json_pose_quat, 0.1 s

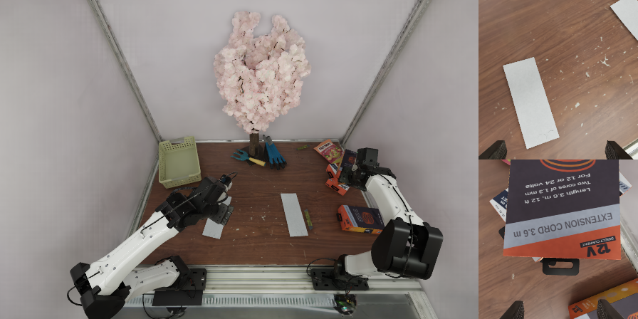R 352 -411 168, 46 -25 -85, -47 -88 0, 60. L 201 139 232, 47 -28 -83, -53 -85 -1, 78. Camera -120 59 887, 64 2 -77, 0 -100 -2
{"right": {"position": [0.352, -0.411, 0.168], "rotation": [0.068, 0.933, -0.234, 0.266], "gripper": 0.060}, "left": {"position": [0.201, 0.139, 0.232], "rotation": [0.075, 0.921, -0.263, 0.279], "gripper": 0.078}}

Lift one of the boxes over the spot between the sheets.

{"right": {"position": [0.365, -0.420, 0.132], "rotation": [0.075, 0.930, -0.245, 0.263]}}
